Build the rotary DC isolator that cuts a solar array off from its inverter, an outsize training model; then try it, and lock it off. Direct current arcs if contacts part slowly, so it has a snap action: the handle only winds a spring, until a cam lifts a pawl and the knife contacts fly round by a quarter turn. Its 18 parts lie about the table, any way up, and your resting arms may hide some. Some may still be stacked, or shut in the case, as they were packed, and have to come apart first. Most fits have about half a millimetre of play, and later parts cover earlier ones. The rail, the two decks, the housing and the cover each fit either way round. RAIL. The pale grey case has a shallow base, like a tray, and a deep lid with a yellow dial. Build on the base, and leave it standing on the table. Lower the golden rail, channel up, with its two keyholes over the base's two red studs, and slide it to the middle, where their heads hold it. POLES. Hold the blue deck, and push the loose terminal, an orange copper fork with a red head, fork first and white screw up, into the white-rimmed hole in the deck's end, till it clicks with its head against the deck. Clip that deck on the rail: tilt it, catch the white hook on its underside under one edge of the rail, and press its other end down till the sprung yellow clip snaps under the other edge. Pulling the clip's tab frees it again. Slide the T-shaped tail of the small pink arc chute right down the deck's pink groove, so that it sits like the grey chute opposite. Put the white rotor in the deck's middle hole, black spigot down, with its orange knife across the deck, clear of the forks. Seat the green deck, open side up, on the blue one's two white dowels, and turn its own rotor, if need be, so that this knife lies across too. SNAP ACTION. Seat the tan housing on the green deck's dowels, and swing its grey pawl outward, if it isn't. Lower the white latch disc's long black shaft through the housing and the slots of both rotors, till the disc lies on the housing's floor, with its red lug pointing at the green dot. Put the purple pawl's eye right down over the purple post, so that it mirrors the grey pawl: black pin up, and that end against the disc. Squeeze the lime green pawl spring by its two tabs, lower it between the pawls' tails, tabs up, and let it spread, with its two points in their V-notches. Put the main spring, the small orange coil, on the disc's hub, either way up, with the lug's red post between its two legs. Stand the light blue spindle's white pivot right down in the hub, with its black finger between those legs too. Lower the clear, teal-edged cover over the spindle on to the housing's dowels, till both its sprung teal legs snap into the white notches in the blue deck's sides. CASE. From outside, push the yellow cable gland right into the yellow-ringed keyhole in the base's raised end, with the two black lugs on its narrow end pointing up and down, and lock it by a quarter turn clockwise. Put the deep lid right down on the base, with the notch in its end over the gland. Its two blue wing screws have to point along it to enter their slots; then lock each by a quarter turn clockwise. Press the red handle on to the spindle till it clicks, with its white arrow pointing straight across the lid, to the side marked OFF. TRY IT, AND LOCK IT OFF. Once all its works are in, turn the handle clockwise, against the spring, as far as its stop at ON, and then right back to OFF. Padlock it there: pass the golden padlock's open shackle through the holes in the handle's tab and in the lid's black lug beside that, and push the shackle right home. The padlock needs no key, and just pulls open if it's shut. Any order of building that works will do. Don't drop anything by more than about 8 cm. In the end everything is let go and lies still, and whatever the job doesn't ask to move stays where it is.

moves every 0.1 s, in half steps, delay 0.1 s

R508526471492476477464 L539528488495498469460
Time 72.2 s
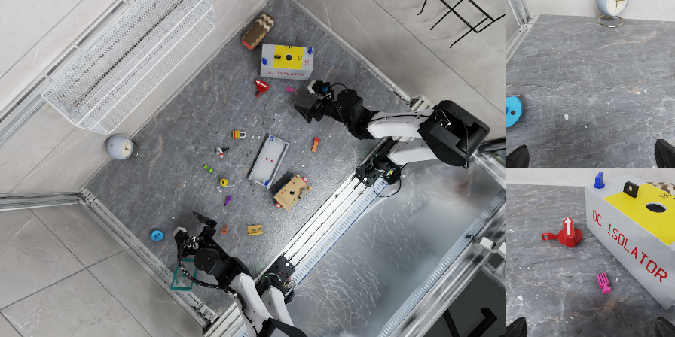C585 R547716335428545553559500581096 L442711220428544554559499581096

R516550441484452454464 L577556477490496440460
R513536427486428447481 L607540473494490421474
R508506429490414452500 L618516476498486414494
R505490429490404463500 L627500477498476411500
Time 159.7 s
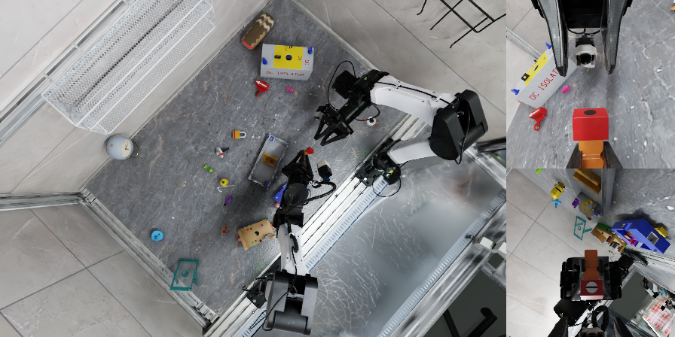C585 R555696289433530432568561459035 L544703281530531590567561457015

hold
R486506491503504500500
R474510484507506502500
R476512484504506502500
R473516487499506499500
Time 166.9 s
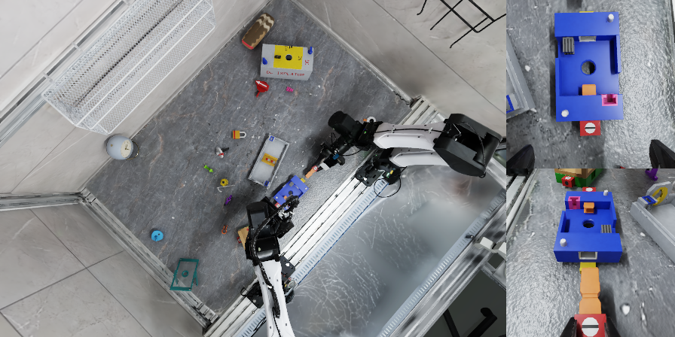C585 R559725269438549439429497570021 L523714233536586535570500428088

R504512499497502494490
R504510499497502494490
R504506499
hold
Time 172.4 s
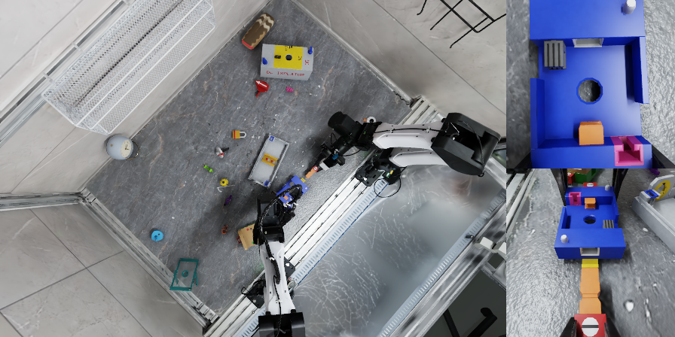C585 R560726268438550439430499571021 L528729239536587534569500428072

R486500491
R485502493
R487504493
R487506493
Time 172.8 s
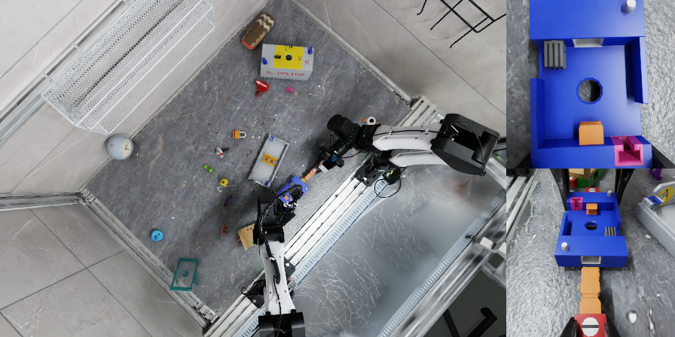C585 R558725266438549438429498570021 L529729239537586534569500428072

R492506497
R493506501
R494506506
R496506504
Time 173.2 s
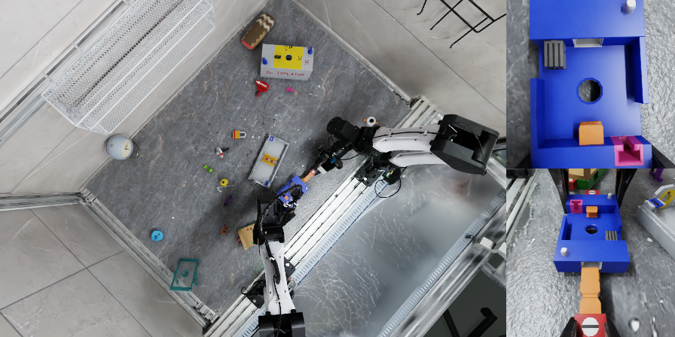C585 R557725265438549439429498571021 L529729239537586534569500428072

R497506503
R499506501
R499504501
hold
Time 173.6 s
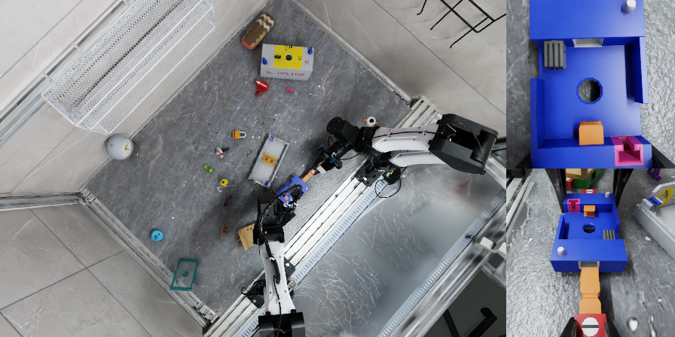C585 R557726266437549439430499571021 L529729239537586534569500428072

hold
hold
hold
hold
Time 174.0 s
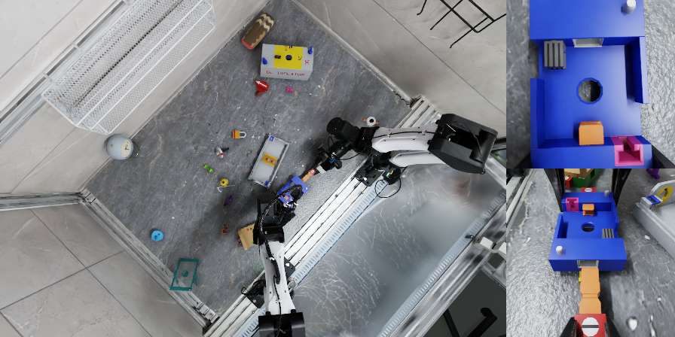C585 R557726266437549440430499572021 L529729239537586534569500428072

hold
R499498499500502500490
R497498494
R497498494
R493496496
R489494497
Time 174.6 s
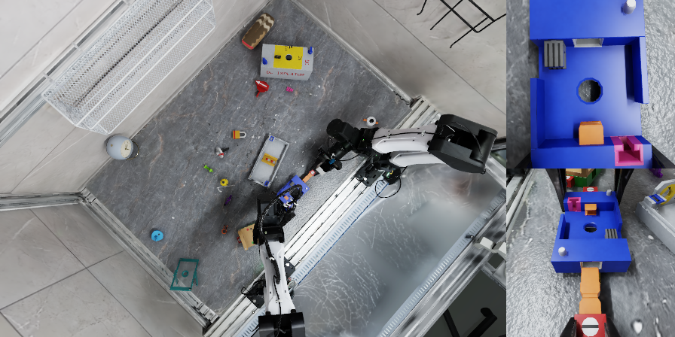C585 R557727265438549440430500572021 L529729239537586534569500428072

R486494494
R485494493
R486496494
R486498494
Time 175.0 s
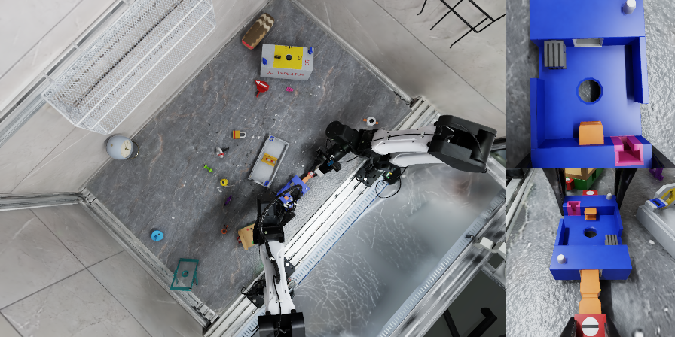C585 R555726263438550440430499572021 L529729239537586534569500428072

R486498491
R489498494
R492498497
R496498501
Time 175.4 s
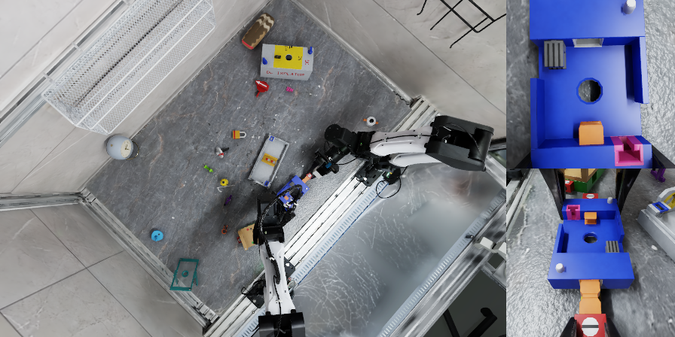C585 R554726262437550440430499572021 L529729239537586534569499427072

R496498501
hold
hold
hold
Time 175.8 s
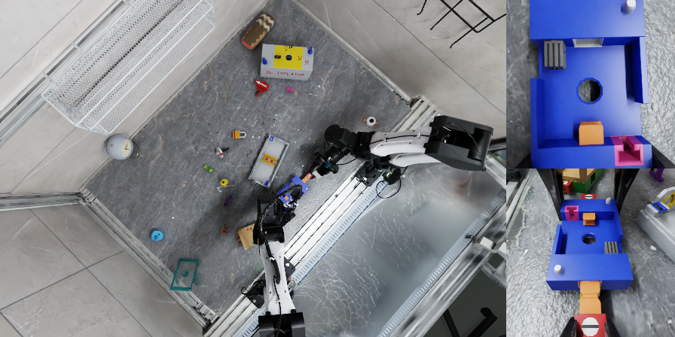C585 R554726262437550440431499572021 L529729239537586534569499427072

hold
R492498497500500500509
R485496493500502500500
R479496487
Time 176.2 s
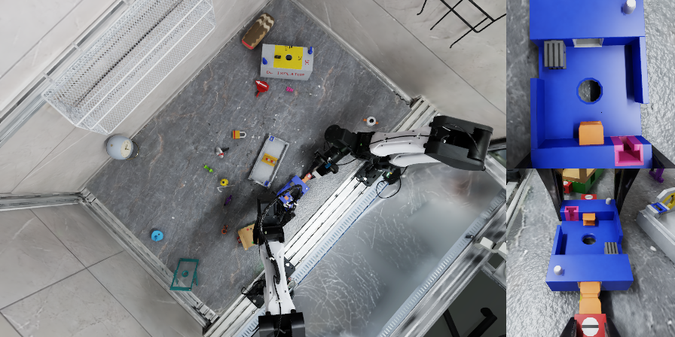C585 R553726261437549440431499572022 L529729239537586534569499427072

R476496487
R482496492
R483494494
R482494492 L500498506
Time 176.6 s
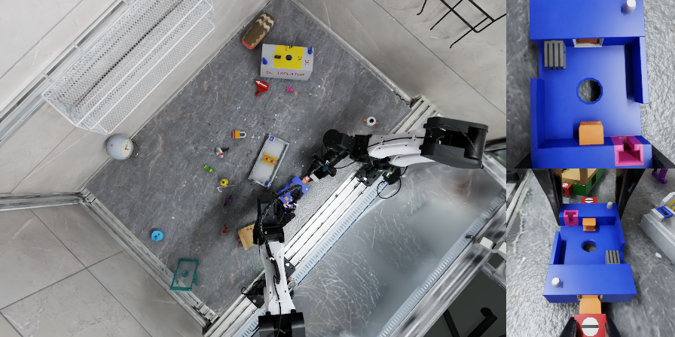C585 R552727259437550440431500573022 L529729238537587533569499427072

R480494491 L500498506
R479494490 L500498506
R481494488 L498498504
R481494488 L498498504
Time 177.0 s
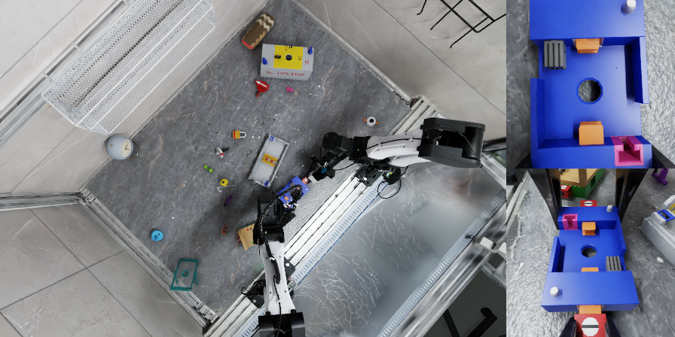C585 R550727258437550441432499573022 L529729238537587533569499427072

R485494493 L500498506
R487494495 L500498506
R489494497 L498498504
R489494497 L498498504
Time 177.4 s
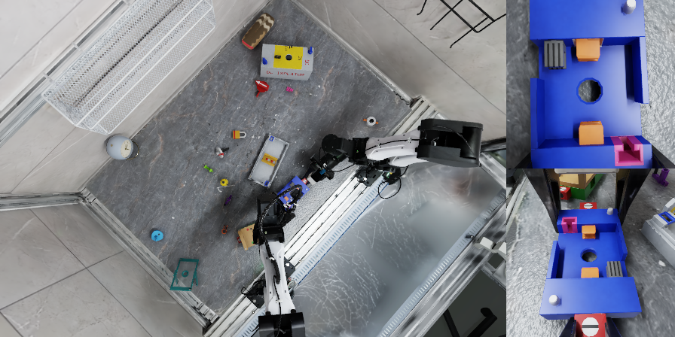C585 R549727257436550441432500573022 L529729238537587533569499427072

R489494497 L500498506
R489494497 L501498504
R489494497 L498498504
R489494497 L498498504
R489494497 L498498504
R489494497 L501498504
R489494497 L500498503
R489494497 L498498504
R489494497 L498498504
R489494497500498503514 L498498504501498501515
R489494497500498503509 L500498503501498501515
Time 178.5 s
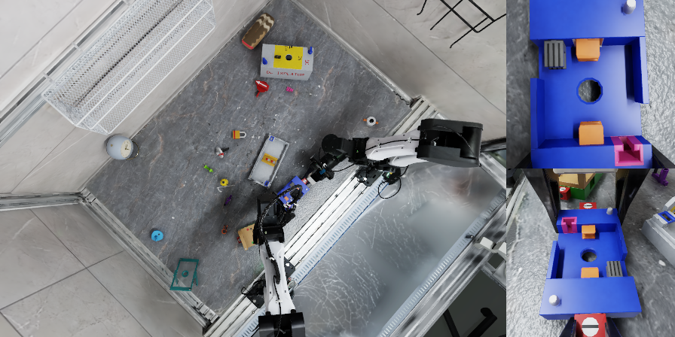C585 R549727257436550441432500573024 L529729238537587534569499427072

R490494498 L499500501500500500514
R491492503 L499510482490502501500
R494492503 L501514475487502501500
R497494503 L504514475487502501500
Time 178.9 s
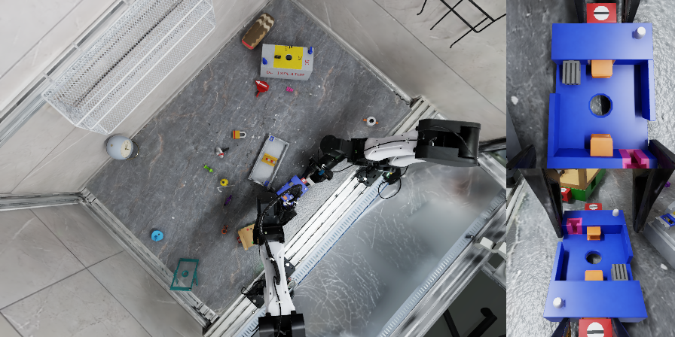C585 R549727256437550441432500573031 L528727242536584539570503429086

R497496503 L502514476487502501500
R499496501 L501514477490502501500
L500510483493502501500
R518498502496496493500 L499508490
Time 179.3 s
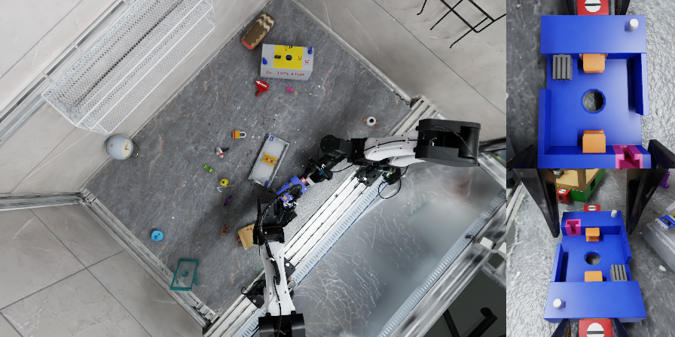C585 R548726256437550441432500573031 L529727240537586536570501428086

R537498504495494483500 L499506493
R545476513496494487500 L496496484493500501500
R548458518496494493500 L492486474489500500500
R550462518497492491529 L485466473489496503500
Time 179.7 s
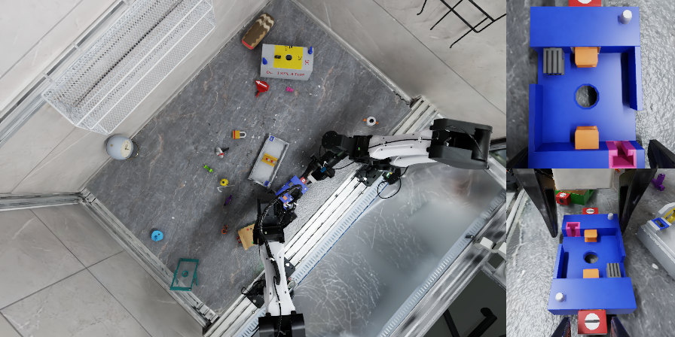C585 R550722259436550441432500573031 L529728238537587533569498428086

R553476516496488487529 L479448478491496505500
R550494527495484483516 L483448483483494514500
R546504542491482481500 L492460483471494519500
R529498580488486490500 L508468500461496531500
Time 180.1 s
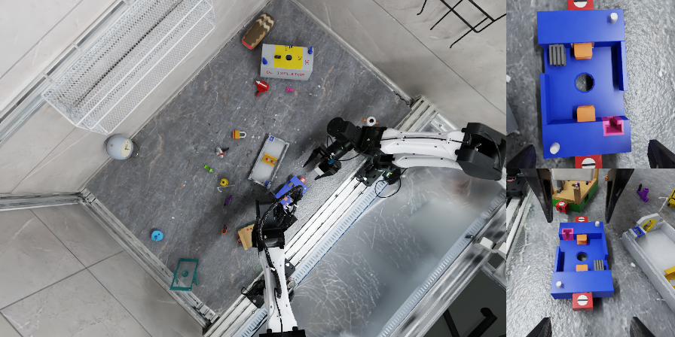C585 R552715266436550441431498573060 L527720237534589530570498429086

R517492602482488498500 L525472515452496540500
R514488614479494509500 L532490525451496547500
R513484606474496519500 L528506526455494551500
R518486580474500522500 L517518512463494543500
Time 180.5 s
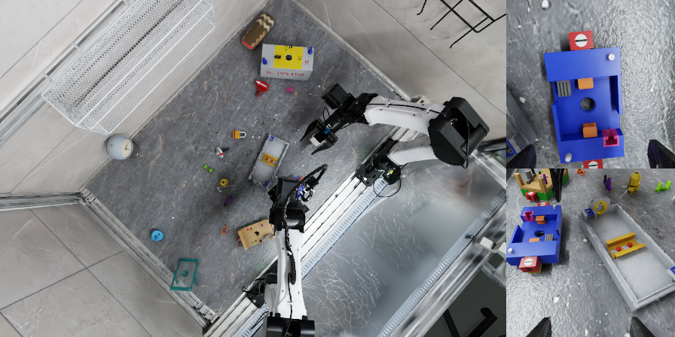C585 R549715290434548442433499575060 L534714244519597514567498426086

R517486561475504523500 L510522505472494537500
R519484532478504518500 L496516493482492525500
R517486517478506512500 L489508491488492517500
R513488499479502506500 L486506488491492511500
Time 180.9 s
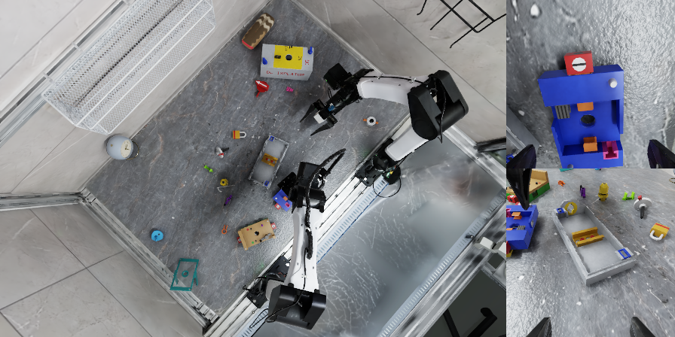C585 R549714305427538443436493577060 L538716247504600503566500425086

R512490486480500502500 L489506491494494508500
R510492479480500499500 L492508494494494506500
R512492478480500497500 L492508494494496506500
R512492478479502495500 L494508494496496504500
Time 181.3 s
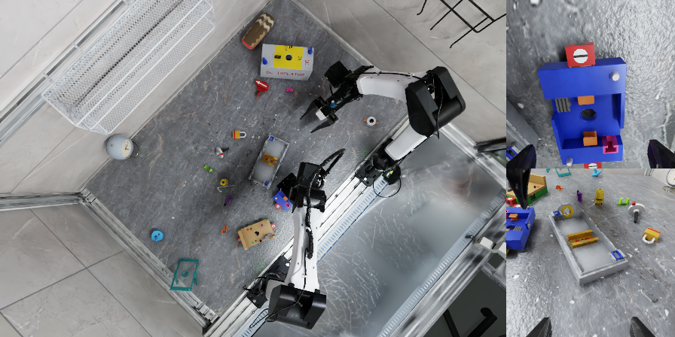C585 R549714307426535443437491577060 L537716246501600501567500426086

R513494479479502495500 L497504497
R512496481482502495500
R512498483483500494500
R510502485487500495500
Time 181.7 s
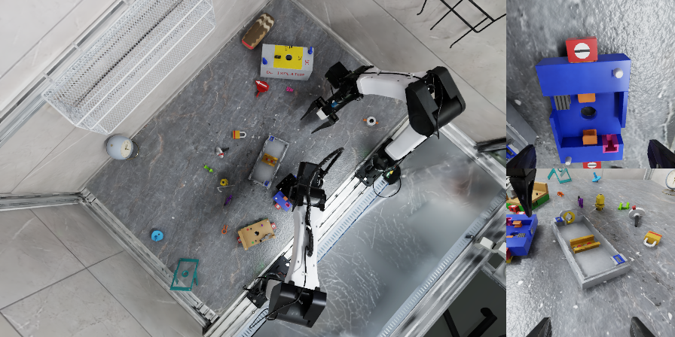C585 R549713306425532442437494577060 L537716246500600500569500427086

R509504489492500494500
R506502494
hold
hold
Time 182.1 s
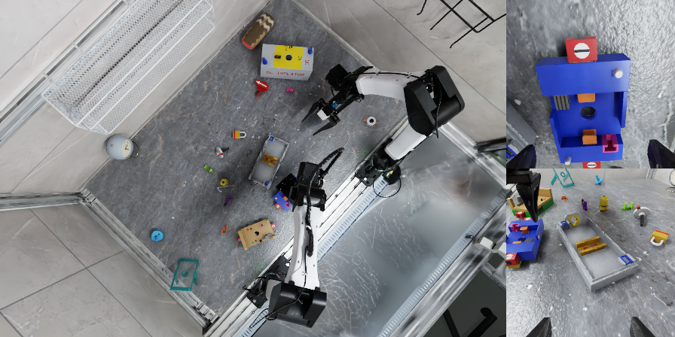C585 R551713304426531440437500578060 L537716246500600500569500427086

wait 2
L496514504501498499500
L493528507501494499500
L491538505501492499500
L493546501501494499500
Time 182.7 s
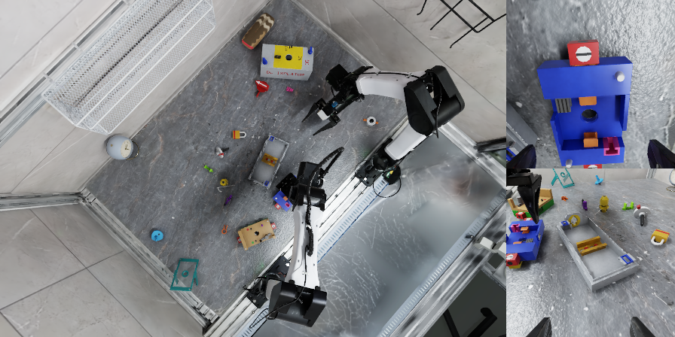C585 R551713304426531440437500578060 L537717247500600500569501428086

L493536498
L494530503
L494526506
L494530503
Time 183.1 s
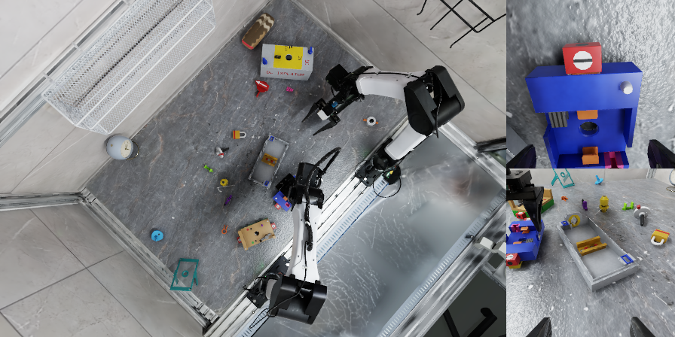C585 R551713304426531440437500578060 L537722246500600501569501428086

L493532498
L493530496499496499500
L493528496
L493526496
